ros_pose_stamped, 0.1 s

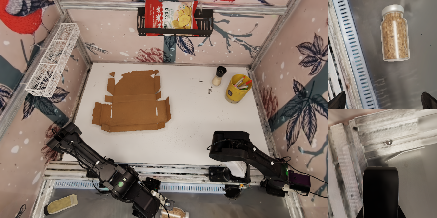R -55 -498 30, -9 -40 -91, -97 24 0, 28. L -131 59 137, -11 -40 -91, -96 27 -1, 91. Camera -160 29 929, 50 1 -87, 3 -100 1
right_pose: {position: {x: -0.0546, y: -0.4980, z: 0.0304}, orientation: {x: 0.603, y: -0.770, z: 0.129, w: 0.163}}
right_gripper: {position: 0.0282}
left_pose: {position: {x: -0.1309, y: 0.0595, z: 0.1371}, orientation: {x: 0.588, y: -0.780, z: 0.131, w: 0.169}}
left_gripper: {position: 0.0908}

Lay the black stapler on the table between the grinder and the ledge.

right_pose: {position: {x: -0.0406, y: -0.4878, z: 0.0725}, orientation: {x: 0.628, y: -0.750, z: 0.137, w: 0.157}}
right_gripper: {position: 0.0000}
left_pose: {position: {x: -0.1546, y: 0.0409, z: 0.1173}, orientation: {x: 0.608, y: -0.765, z: 0.135, w: 0.164}}
